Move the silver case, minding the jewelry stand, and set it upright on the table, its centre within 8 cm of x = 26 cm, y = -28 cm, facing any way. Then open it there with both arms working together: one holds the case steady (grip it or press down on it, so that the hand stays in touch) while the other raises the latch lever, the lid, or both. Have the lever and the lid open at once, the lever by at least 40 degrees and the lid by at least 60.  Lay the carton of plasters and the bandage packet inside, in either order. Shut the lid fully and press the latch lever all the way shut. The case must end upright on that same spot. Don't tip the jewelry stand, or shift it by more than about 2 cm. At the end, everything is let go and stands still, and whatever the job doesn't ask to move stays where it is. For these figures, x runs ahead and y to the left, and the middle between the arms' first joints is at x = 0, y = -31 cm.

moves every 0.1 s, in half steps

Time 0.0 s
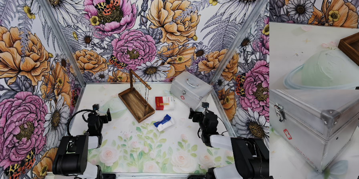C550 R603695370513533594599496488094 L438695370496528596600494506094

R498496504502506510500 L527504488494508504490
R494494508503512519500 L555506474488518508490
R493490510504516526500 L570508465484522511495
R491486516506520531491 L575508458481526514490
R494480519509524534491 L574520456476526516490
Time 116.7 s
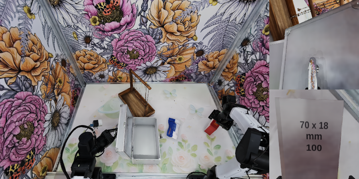C550 R629703347518597516568499427074 L474674325566527571540408498008

R499504502
hold
hold
hold
R499500502502500501495
R499500502502500501495
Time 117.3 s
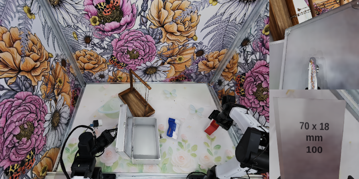C550 R629704347518597516568499427071 L474674325566527571540408498008

R499500502502500501492
R498500499502500501492
R498500499502500501492
R498498499500500500492
R499496502502500501492
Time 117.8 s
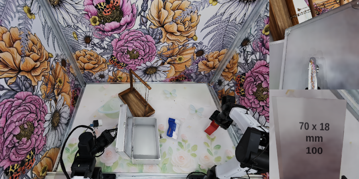C550 R629704347518597516568499427056 L474674325566527571540408498008

R499496502502500501492
R499496502502500501492
R500496500500500500492
R500496500500500500492
R500496500500500500492
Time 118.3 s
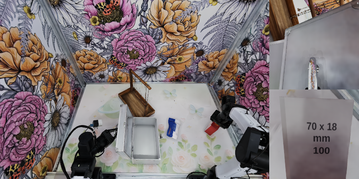C550 R629704347517597516569500427045 L474674325566527571540408498008

R500496500500500500492
R500496500500500500492
R500496500500500500495
R500496500500500500495
R483458495500496504506
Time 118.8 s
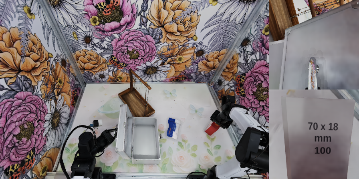C550 R629704347517597516569500427043 L474674325566527571540408498008

R465420491501490507500
R439410485504484511500
R423414482510480513500
R412432473509480515500
R432456477504486515500
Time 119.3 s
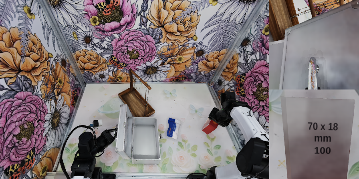C550 R618691345510598519576505435043 L474674325566527571540408498008

R433460478504486515500
R431458479505488513500
R418448478507484514500
R433450484510488513500
R435450483510492513500
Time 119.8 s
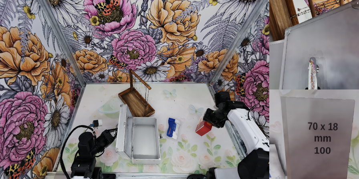C550 R605686340500598520582511444043 L474674325566527571540408498008

R433448484510492511500
R420442483510490513500
R436448486510492511500
R439448485510494511500
R434450480508494512500
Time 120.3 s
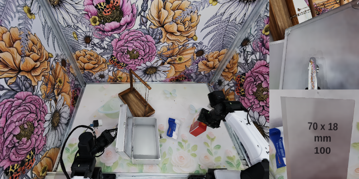C550 R592679337494597522586516452043 L474674325566527571540408498008

R422446479510492513500
R438450486510496511500
R439452485510496513500
R435450483508496512500
R422446479510492513500
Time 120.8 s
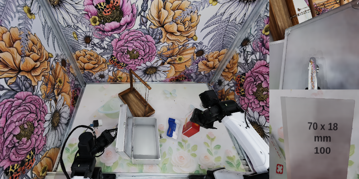C550 R578672334487596523589521461043 L474674325566527571540408498008

R438452482510496511500
R440454483508498512500
R436454481508498512500
R421450481509494515500
R438460486508496512500
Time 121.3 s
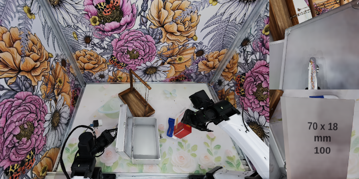C550 R563666330479595525591528470043 L474674325566527571540408498008

R440466487506498511500
R435468485506496511500
R418466482505492513500
R437472490506496511500
R436478492506498511500
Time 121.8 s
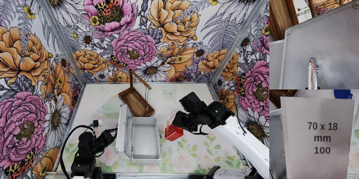C550 R550661325473593524592533477043 L474674325566527571540408498008

R430482491506496511500
R411480490509492515500
R428480501510496513500
R428486501512498514500
R423492502513498514500
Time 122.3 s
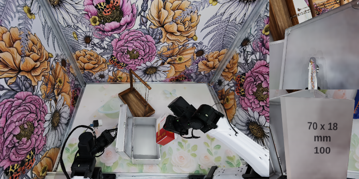C550 R537662320468592521592536485043 L474674325566527571540408498008

R409498493513494516500
R426498501512496514500
R429512502510498511500
R428524501511498509500
R417534495511496509500
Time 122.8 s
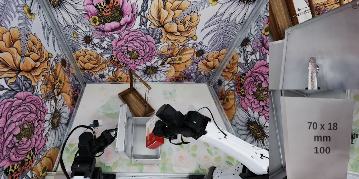C550 R523665315463590521592539493043 L474674325566527571540408498008

R431526498509498508500
R443536506509502508500
R451548512511504509500
R456556511509504508500
R461564514509504508500
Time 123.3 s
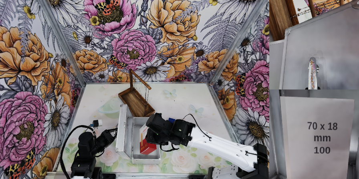C550 R515677313463591521592538497043 L474674325566527571540408498008

R464566517510504511500
R471560518510504511500
R468560519510504513500
R465554520510504513500
R465548520510504513500
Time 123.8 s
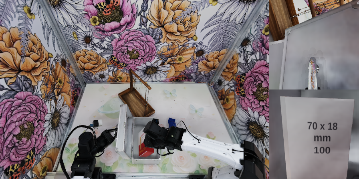C550 R514691313464591521593538497043 L474674325566527571540408498008

R464538517508504512500
R462526516508504512500
R465518515508504512500
R470514513509504510500
R477512512508504508500
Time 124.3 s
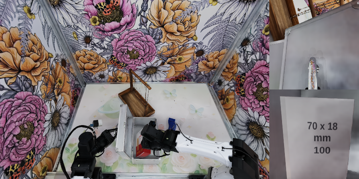C550 R510699313462590522592540497043 L474674325566527571540408498008

R479512513508504508500
R482514512506504507500
R484516511506504507500
R485516509506504507500
R485510509506504507500
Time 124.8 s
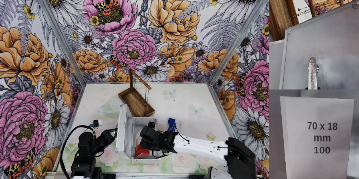C550 R509702314461589523591541497043 L474674325566527571540408498008

R487504510505504504500
R490504509505504504500
R491502507503504503500
R491502507503504503500
R491502507503504503500
R492502508503504503500
R492500508505504504500
R492500508505504504500
R492500508503504503500
R493502506
R493502506
R493502506
R493502506
R493502506
